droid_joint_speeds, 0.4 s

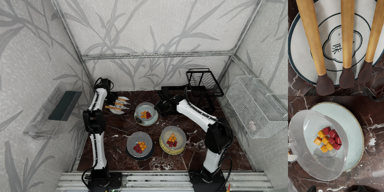R joints 33 104 92 -49 -5 75, 372 -46 170, 35 34 -87, -56 -67 -49, 45. L joints 1 134 128 -68 10 -70, 520 286 113, 28 -17 -95, 89 -32 32, 49. Camera -132 36 904, 67 1 -75, -3 -100 -4

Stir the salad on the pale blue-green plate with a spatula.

[0.00, 0.01, 0.01, -0.01, 0.00, 0.00, 0.54, -0.01, -0.01, -0.01, 0.00, -0.02, 0.01, 0.50]
